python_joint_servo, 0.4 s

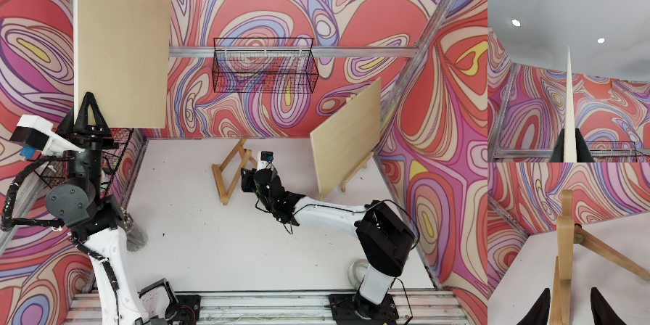R joints 50 104 66 17 24 35, 392 48 195, 87 38 -31, 23 -87 -43, 42. L joints 27 56 65 42 26 -33, 249 356 607, 69 -12 71, -23 -97 7, 8. Camera -130 62 879, 64 0 -77, -1 -100 -1
right.servo_j([0.878, 1.808, 1.160, 0.292, 0.424, 0.614])
right.gripper.move(0.042)
left.servo_j([0.471, 0.969, 1.132, 0.732, 0.447, -0.576])
left.gripper.move(0.008)

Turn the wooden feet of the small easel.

left.servo_j([0.490, 0.976, 1.157, 0.811, 0.439, -0.611])
left.gripper.move(0.000)
